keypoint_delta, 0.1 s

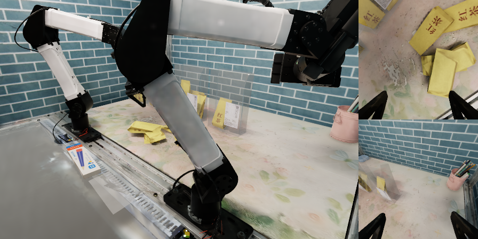R 300 101 533, 31 33 89, 94 -1 -33, 92. L -134 241 787, 31 94 17, 1 17 -99, 89. Camera 377, 0 39 92, 100 0 0

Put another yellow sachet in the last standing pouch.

R496496488469483501484488522 L521523476443508487473516487
